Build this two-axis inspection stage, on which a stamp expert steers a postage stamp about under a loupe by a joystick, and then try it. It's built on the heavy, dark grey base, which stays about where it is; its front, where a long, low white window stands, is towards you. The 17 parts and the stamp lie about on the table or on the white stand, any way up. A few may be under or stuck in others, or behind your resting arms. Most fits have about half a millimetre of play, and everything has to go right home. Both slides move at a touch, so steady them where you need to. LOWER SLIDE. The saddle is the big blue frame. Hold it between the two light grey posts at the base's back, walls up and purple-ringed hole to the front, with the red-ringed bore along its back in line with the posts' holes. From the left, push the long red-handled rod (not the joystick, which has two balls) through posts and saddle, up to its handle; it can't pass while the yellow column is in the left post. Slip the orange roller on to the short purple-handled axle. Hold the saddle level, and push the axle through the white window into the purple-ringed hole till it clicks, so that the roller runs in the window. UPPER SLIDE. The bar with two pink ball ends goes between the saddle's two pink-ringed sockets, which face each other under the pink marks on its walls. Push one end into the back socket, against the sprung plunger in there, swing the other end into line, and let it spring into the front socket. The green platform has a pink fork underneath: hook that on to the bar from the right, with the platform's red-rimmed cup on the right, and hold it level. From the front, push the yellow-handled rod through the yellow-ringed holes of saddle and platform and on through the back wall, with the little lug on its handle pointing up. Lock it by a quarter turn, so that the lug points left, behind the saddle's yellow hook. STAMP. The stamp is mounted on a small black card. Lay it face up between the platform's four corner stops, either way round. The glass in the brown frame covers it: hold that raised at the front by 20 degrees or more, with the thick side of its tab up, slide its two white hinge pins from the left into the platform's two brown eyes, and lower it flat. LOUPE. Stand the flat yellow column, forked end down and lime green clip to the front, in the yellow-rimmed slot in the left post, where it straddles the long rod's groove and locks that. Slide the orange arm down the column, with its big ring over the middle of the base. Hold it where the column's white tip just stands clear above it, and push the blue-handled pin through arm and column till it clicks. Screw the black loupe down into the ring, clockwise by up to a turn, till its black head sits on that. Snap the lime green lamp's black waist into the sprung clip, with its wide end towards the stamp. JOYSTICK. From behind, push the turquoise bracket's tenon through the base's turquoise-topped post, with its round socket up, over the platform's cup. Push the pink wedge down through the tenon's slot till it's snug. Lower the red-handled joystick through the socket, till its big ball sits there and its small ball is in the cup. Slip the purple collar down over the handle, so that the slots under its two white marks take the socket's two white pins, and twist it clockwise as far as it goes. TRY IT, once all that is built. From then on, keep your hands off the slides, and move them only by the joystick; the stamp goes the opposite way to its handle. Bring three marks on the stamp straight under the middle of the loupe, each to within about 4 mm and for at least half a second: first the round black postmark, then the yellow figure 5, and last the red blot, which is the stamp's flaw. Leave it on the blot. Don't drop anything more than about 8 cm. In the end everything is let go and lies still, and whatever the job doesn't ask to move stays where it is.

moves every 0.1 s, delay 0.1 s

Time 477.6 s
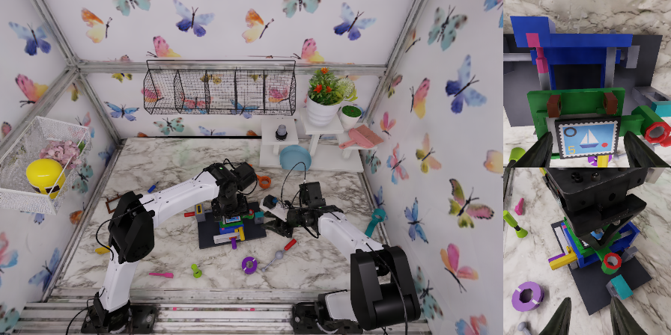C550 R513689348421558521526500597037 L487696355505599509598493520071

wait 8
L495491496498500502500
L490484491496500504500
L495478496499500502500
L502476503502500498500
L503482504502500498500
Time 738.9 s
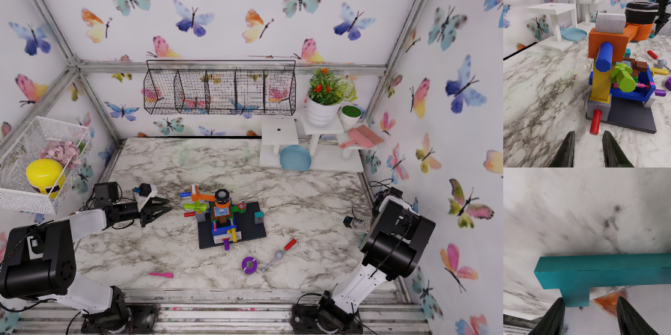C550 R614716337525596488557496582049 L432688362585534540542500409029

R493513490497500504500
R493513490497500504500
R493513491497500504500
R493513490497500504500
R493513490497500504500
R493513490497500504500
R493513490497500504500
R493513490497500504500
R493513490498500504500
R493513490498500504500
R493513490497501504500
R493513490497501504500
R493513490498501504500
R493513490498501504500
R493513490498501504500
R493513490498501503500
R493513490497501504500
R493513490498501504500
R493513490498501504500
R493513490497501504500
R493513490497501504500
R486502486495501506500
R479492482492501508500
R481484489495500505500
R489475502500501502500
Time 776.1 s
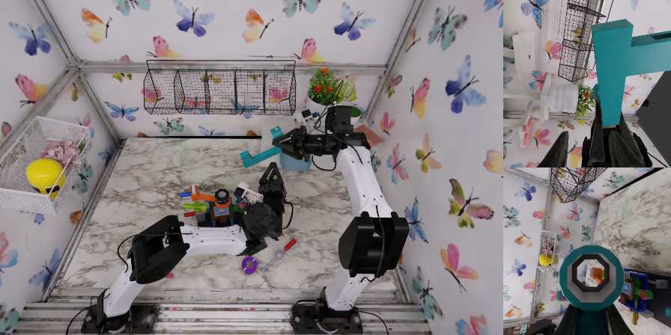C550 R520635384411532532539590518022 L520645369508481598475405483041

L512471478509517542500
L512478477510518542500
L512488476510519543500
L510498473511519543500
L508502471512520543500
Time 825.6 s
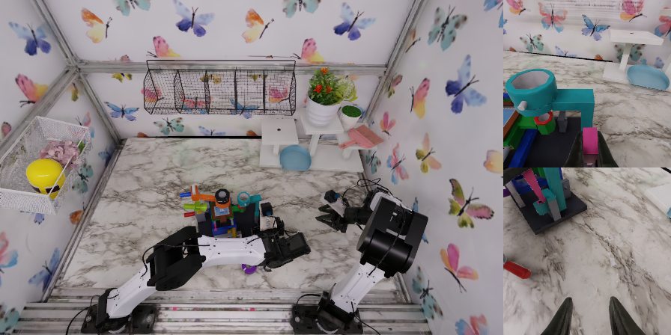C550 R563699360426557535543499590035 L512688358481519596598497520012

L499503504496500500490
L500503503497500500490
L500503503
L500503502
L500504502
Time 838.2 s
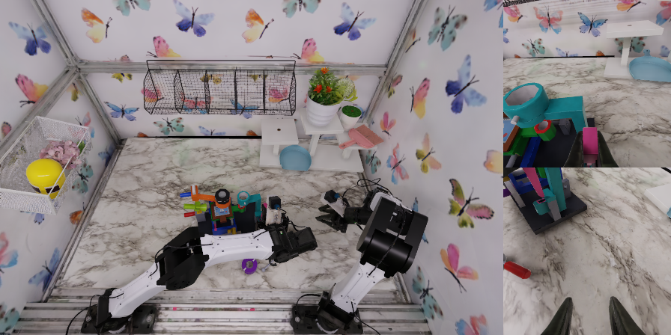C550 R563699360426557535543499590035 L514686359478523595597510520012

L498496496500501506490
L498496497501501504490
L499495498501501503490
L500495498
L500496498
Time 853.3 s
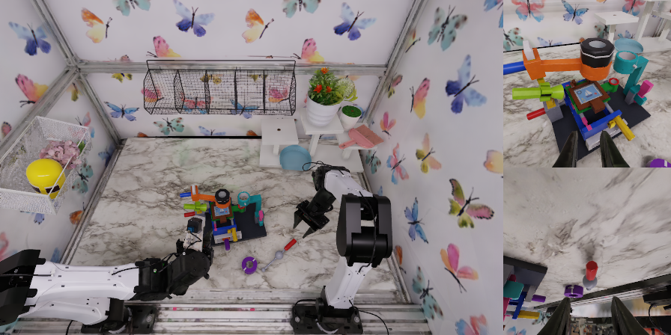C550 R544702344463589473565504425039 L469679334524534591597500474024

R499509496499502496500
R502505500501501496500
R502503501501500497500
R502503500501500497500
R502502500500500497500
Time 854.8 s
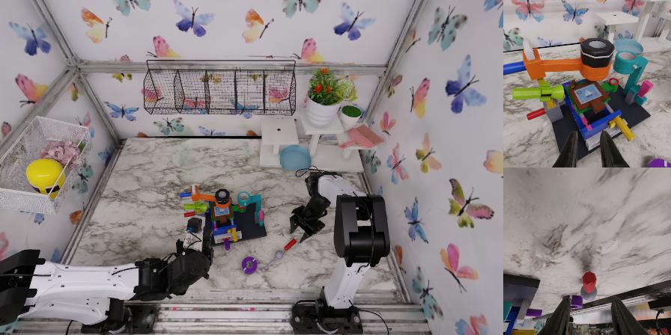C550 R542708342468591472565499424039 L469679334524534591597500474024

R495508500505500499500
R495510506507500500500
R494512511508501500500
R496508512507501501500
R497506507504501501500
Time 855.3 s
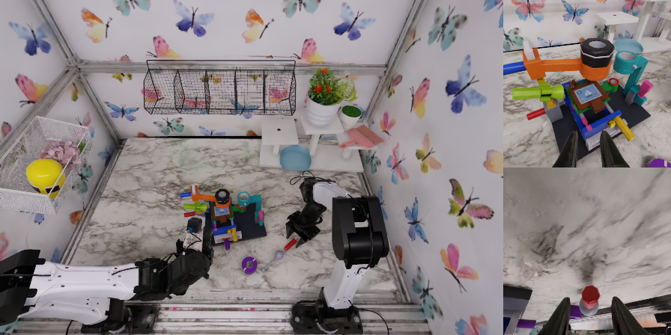C550 R540712340469591474565501424039 L469679334524534591597500474024

R498504502
R498505497499500500500
R497505495
R497505494498500500500
R498506493
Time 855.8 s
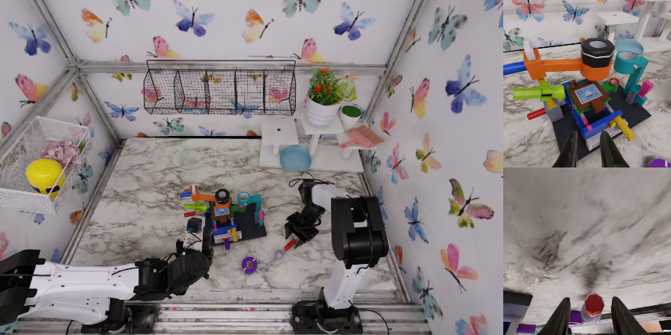C550 R539715340469592476565502424039 L469679334524534591597500475024

R499504496
R499502499
hold
hold
hold
R499500500499500500461
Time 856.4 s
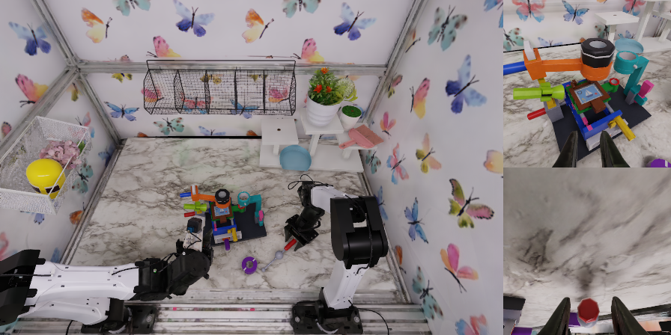C550 R539716338469592475565501424039 L469679334524534591597500475024

R499500500499500500461
R499500500499500500483
R500500500499500500484
R500500500499500500484
hold
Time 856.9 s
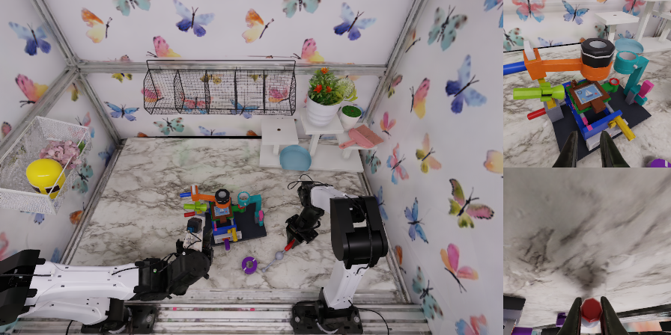C550 R538716338469592475565501424017 L469679334524534591597500475024

hold
hold
hold
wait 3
R500489495498499500490
R500478490496498500490
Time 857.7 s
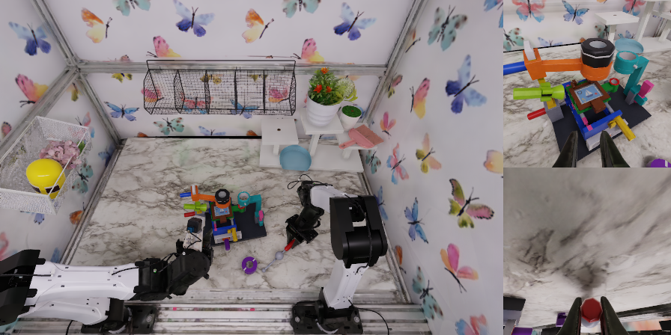C550 R538716338469592474565500424017 L469679334524534591597500475024

R499469502505492500490
R497462515516486500490
R494457527526479499490
R492455533532475497490
R488451536535472496490
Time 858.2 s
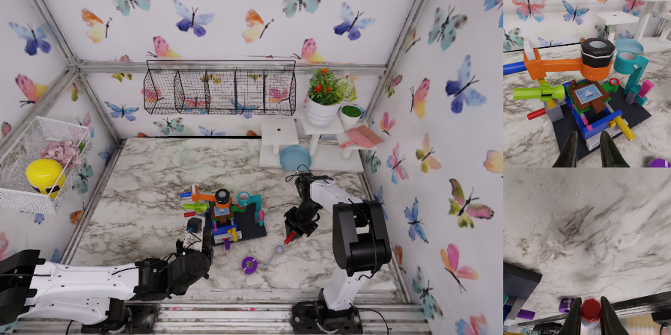C550 R536706343473595482574508433017 L469679334524534591597500475024

R485448539536472496490
R481440544539472496490
R477434548541473497490
R474427545541473497490
R473422541541474497490
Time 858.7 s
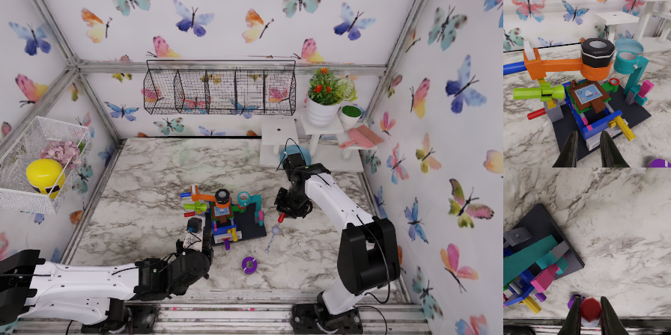C550 R528687356478597512592525469017 L469679334524534591597500475024

R473417535541476497490
R473413529542478498490
R473406526544480499490
R473399525546482501490
R472391523550483502490
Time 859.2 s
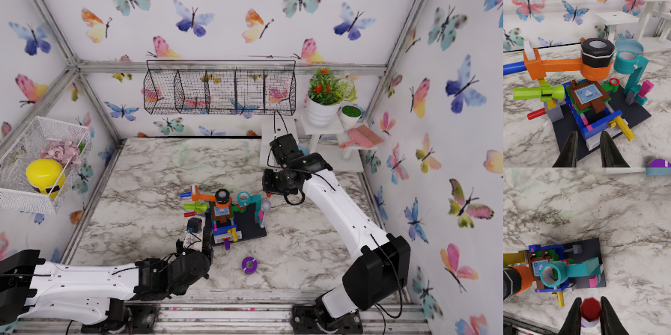C550 R516661365472586543596527509017 L469679334524534591597500475024

R472386520554484504490
R472400512556486506490
R472413506558488508490
R476452495551489509490
R479480488543490509490
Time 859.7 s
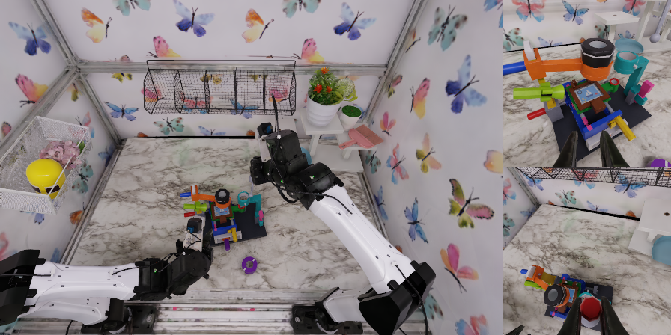C550 R504636366457555572589515542017 L469679334524534591597500475024

R489502491527494507490
R496507496515498506490
R501495503511501505490
R502495504508502503490
R502494503506502502490
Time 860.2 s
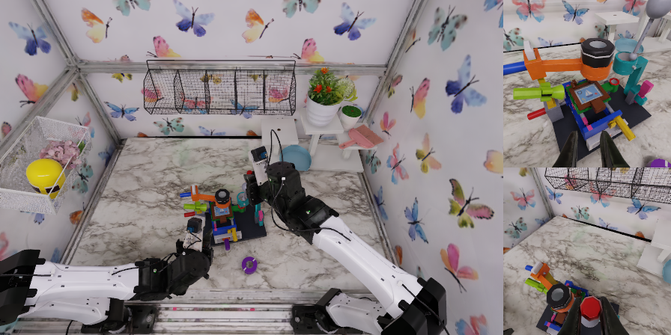C550 R500643361449540576585509552017 L469679334524534591597500475024

R502493502505501502490
R502493502505501502490
R502493502505501502490
R502492501505501502490
R501490501504500502490
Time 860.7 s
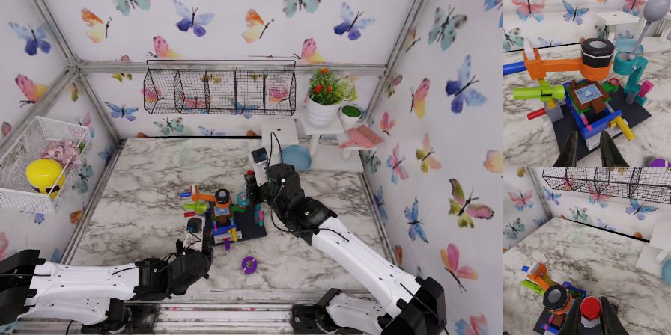C550 R500645362450539578586508551017 L469679334524534591597500475024

R501488500504500502490
R501488500504500502490
R501488500504500502490
R501491501503500502490
R500494502
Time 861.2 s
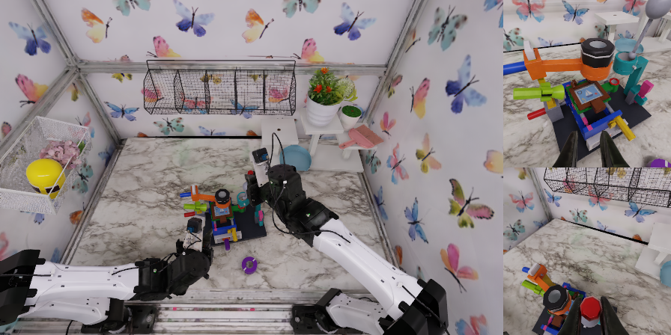C550 R501644361450537578586508551017 L469679334524534591597500475024

R499498502
hold
hold
hold
hold
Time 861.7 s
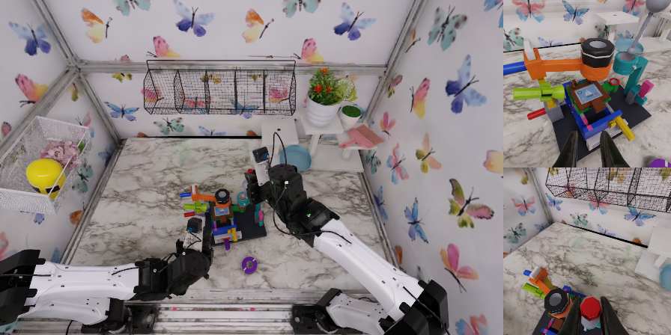C550 R501642361449535579585508551017 L469679334524534591597500475024

hold
R498504501499500499490
R497506502
R496508503499501497490
R496509503499501497490
R495510503499500497490
R496509502
R496509501
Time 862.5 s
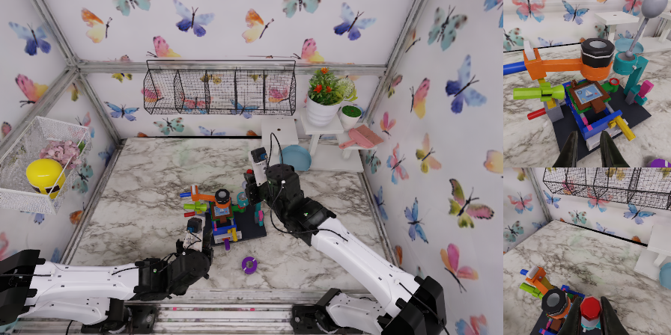C550 R500644362451536579586507551017 L469679334524534591597500475024

R496512501
R496514501
R496513501
R496512501
R496512500
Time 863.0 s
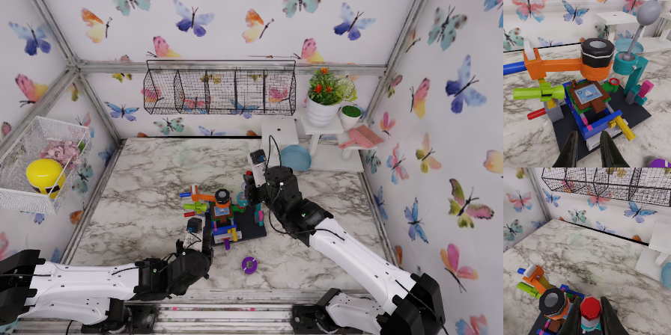C550 R500646363451536579586506551017 L469679334524534591597500475024

R497511500
R497513500
R496513501
R496512500
R496513501
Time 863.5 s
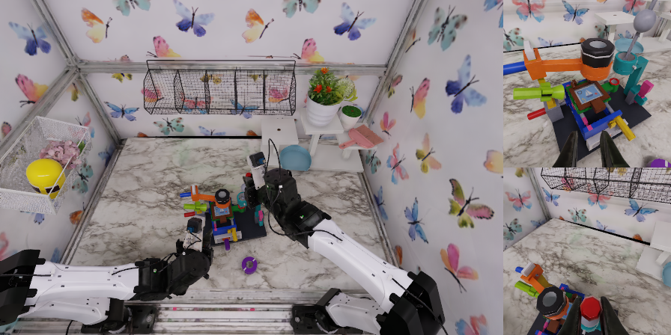C550 R499649363451536579586506551017 L469679334524534591597500475024

R496512500
R497512500
R497513500
R496514500
R496513501
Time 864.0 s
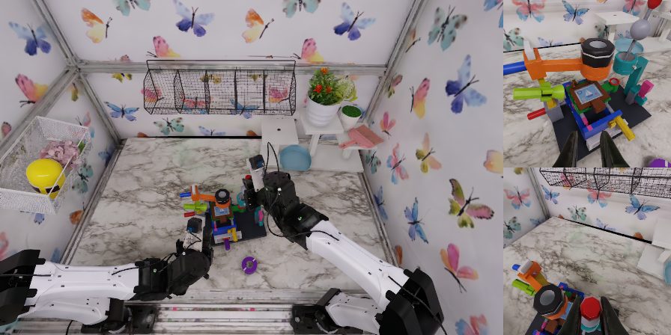C550 R499652363451536579586506551017 L469679334524534591597500475024

R496513501
R496513500
R497512500
R497513500
R497513500
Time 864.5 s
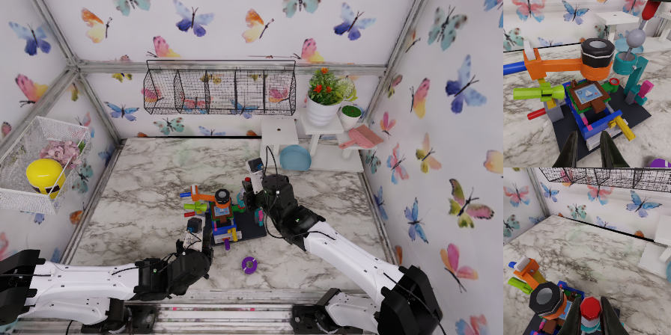C550 R498655364451536579586506551017 L469679334524534591597500475024

R497512500
R496513500
R496513500
R496513500
R497510500
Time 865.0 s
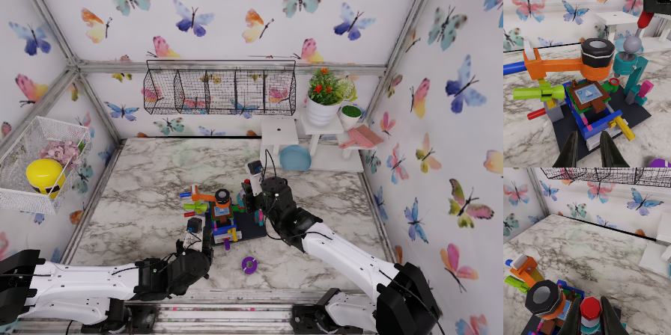C550 R498658364451536579586506551017 L469679334524534591597500475024

R498507500
R498505499
R498506499
R498506499
R498507499
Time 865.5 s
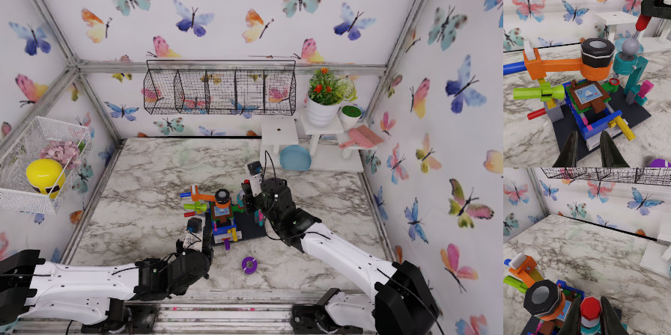C550 R498659364451536579586506551017 L469679334524534591597500475024

R499507499
R499505499
R500502499
hold
hold
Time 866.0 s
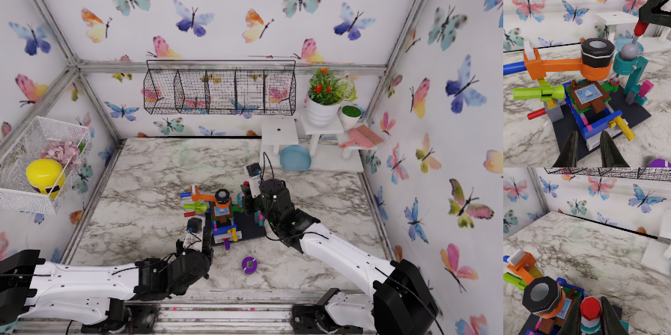C550 R497660364451537579586506551017 L469679334524534591597500475024

hold
R500501500
R499502500
R499503500
R499504501
R499504501
R499503501
R499505501
R499507501
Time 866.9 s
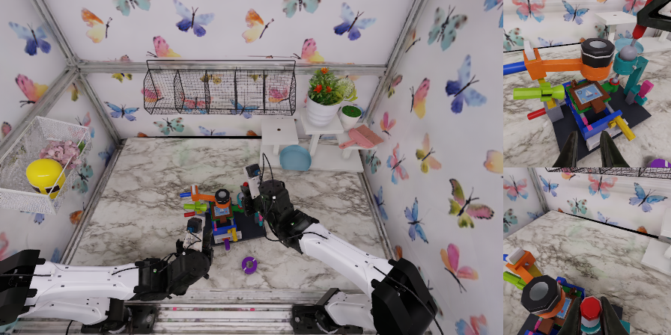C550 R497661364451537579586505551017 L469679334524534591597500475024

R499507501
R499508501
R499509501
R500507501
R499506501
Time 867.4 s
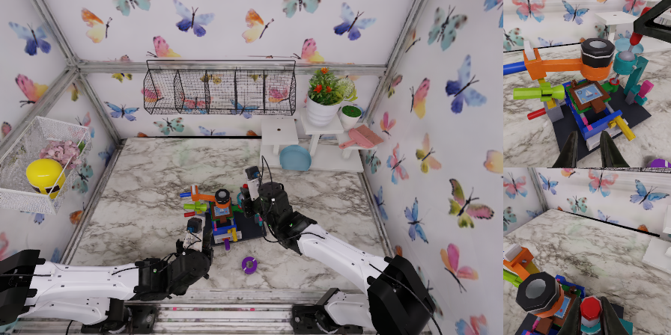C550 R497665364451537579586505551017 L469679334524534591597500475024

R499506501
R499505501
R499504501
R500500500
hold
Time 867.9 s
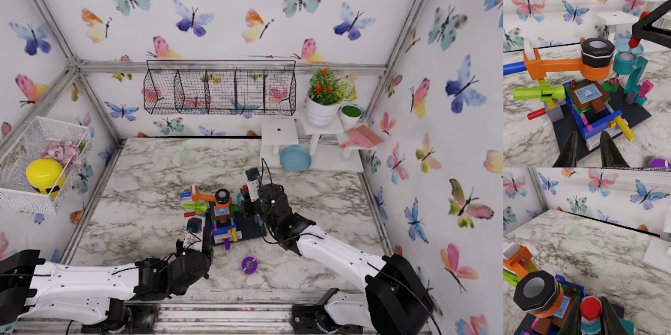C550 R497665364451537579586505551017 L469679334524534591597500475024

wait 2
R501509498493500494490
R502518496486500487490
R497508502488500487490
R494499506491500490490
R496499504494500493490
R498500502497499496490
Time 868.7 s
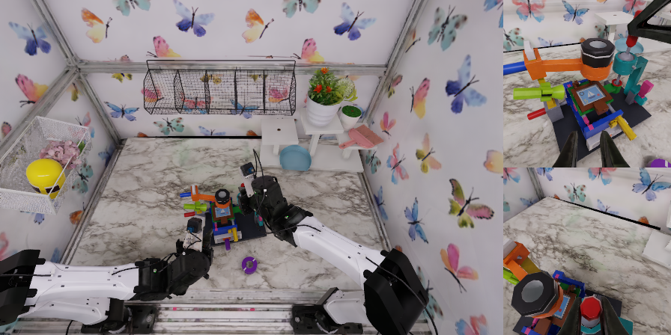C550 R496665365454546576586503551017 L469679334524534591597500475024

hold
hold
hold
R499500501499499498516
R499499501499500498516
R499499501500500499514
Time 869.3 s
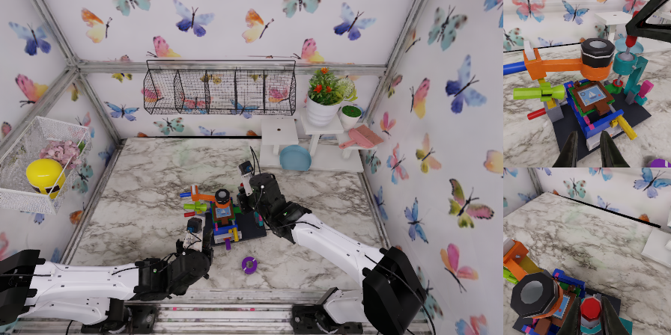C550 R495665366455549575586502551017 L469679334524534591597500475024

hold
R501502499
R501501499
R501501499
R501501499
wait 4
R507500489498500498500 L510488504500513498500
R513500479496500497500 L518475508500527495500
R514492477498500499500 L511453512509533492500
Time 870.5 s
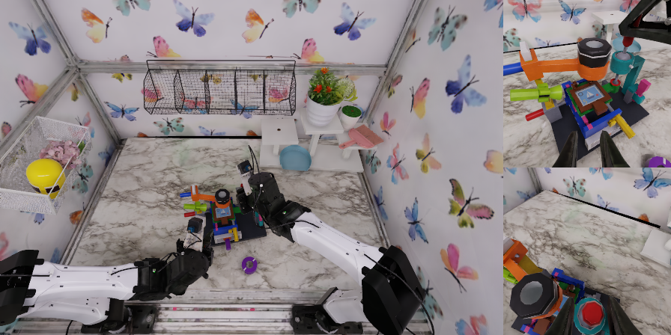C550 R495665365456551574586500551031 L470678335528535589595500470024

R512484481502500502500 L503435512518535490500
R508490489 L496435505524530492500
R505499495 L493440501526524495500
R503505498 L493461498519515498500
R502505498 L491479500512508499500
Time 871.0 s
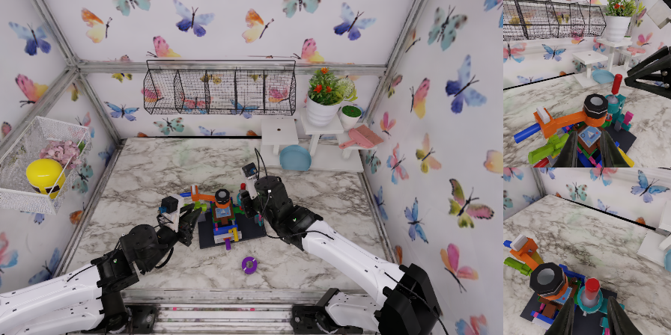C550 R498660360455548575586500552031 L463657342552513584585496448024

R502504498 L497491499506505499500
R502504499 L501496499504504500500
R501503499 L505496498503504499500
L504495498503504499500
L504495498502503499500
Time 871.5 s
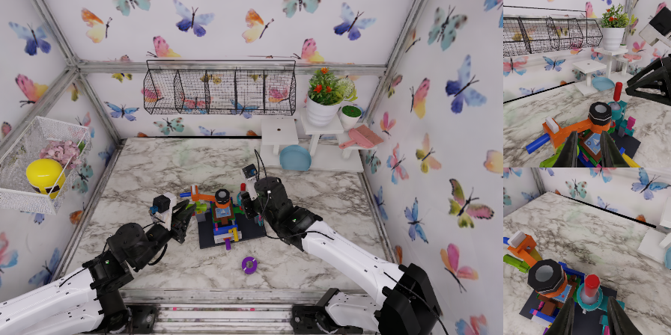C550 R498661359455549575586500552031 L460654342554508584584500445024

L503496498502503499500
L502496499502502499500
L502496499
L501498500
hold
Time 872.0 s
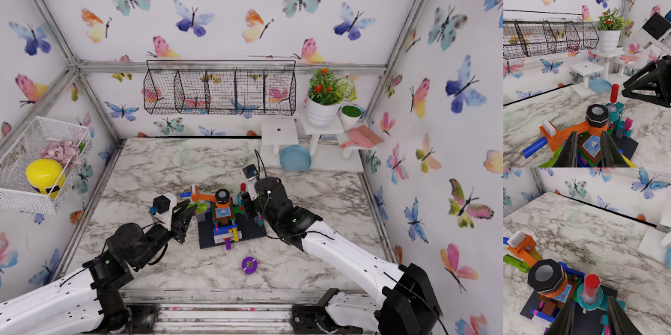C550 R498661359455549575586500551031 L461653342557506582582500443024

hold
hold
hold
hold
R503514486487510500521
R506528473474519500521
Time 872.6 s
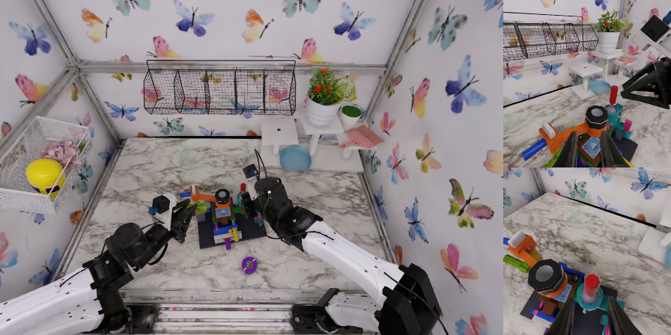C550 R499662359456550574586501551036 L461653342557505582582500443024

R500533458469524500531
R496531454470527500521
R494540453476527498518
R498548454480527496507
R506554457487527494500
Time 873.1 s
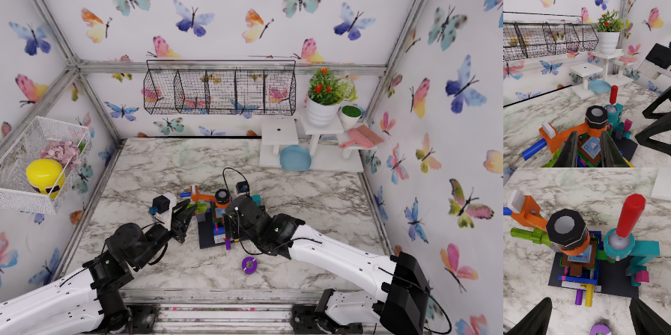C550 R493670343467570564593515533075 L461653342557505582582500443024

R511555459493527494500
R521556458499527493500
R528555459504528492500
R529548460511522495500
R528542461517517497500
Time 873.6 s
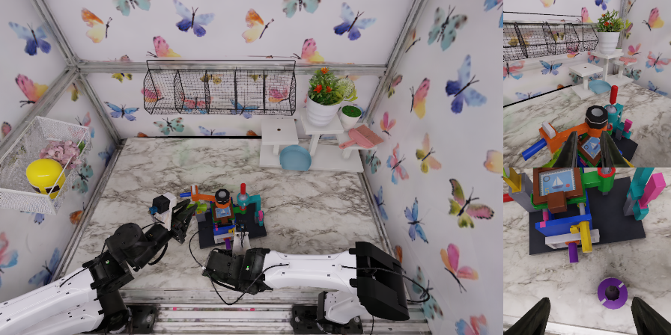C550 R494694320489578561599509506078 L461653342557505582582500443024

R525537479514509495500
R521532498508504492500
R515518511505503493500
R508508511504502495500
R504502508504501496500
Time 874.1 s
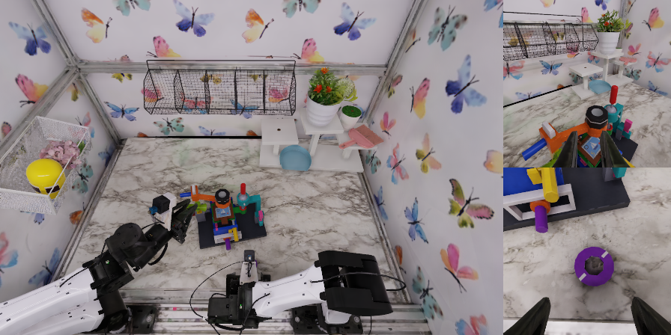C550 R500707311496573568600504500078 L461653342557505582582500443024

R506502507504500494500
R508502507503500493500
R509502507503501493500
R508502505503500493500
R507501503502500495500
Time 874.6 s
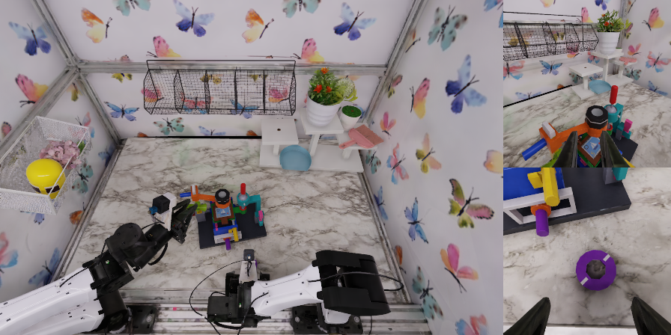C550 R499707312497572569600505500078 L461653342557505582582500443024

R504499502501499497500
R502499501
hold
hold
hold
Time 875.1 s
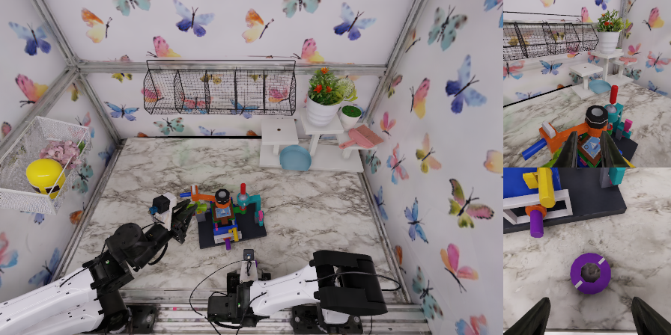C550 R501708313500571571600500500078 L461653342557505582582500443024

R501505504501501500500
R501509509502501500500
R495511512502499502500
R486512513502497504500
R484511512502496505500
